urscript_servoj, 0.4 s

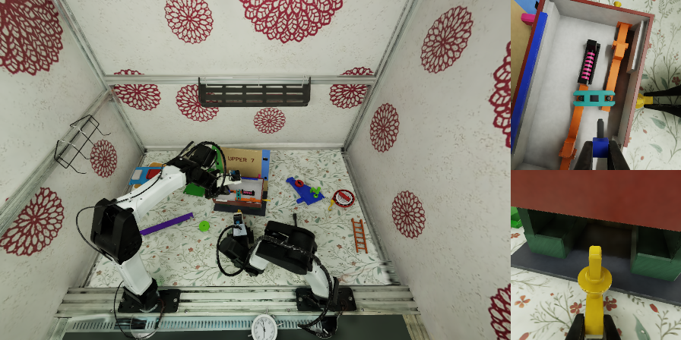R joints 67 119 40 41 58 29, 281 1 35, 95 9 -30, 10 -99 3, 12. L joints -27 104 89 -51 23 54, 351 50 172, 17 -51 -84, -99 -9 -14, 11. Camera -130 -64 879, 64 0 -77, -1 -100 0
servoj([1.1718, 2.0789, 0.7064, 0.7225, 1.0036, 0.5107]) # right
rq_move(221) # right
servoj([-0.4763, 1.8135, 1.5572, -0.8973, 0.4029, 0.9380]) # left
rq_move(225) # left

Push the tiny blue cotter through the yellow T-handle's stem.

rq_move(254) # right
servoj([-0.4807, 1.8376, 1.5293, -0.8327, 0.3989, 0.9328]) # left
rq_move(255) # left
